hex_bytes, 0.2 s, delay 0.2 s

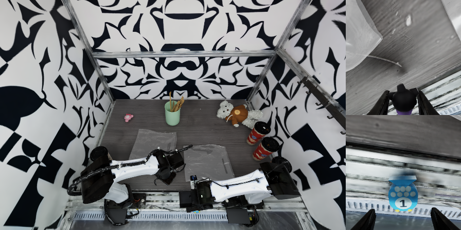R 114 846 108, -1 100 0, 99 1 15, 71. L -39 842 230, 4 100 2, 81 -3 -59, 36. Camera 895, 0 78 62, 100 0 0

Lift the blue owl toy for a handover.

7FD80A8568008008003278186937F580A80B7FBBB0
